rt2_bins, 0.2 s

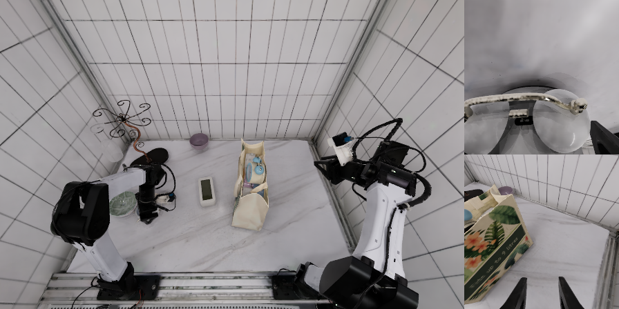R 328 -367 313, 74 44 -51, 49 -87 -2, 32. L 265 320 29, -21 30 -93, -88 -48 5, 92. Camera -54 -59 800, 65 0 -76, 0 -100 0

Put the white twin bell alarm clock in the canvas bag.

0 128 128 128 128 128 128 165 128 128 128 129 128 128 0
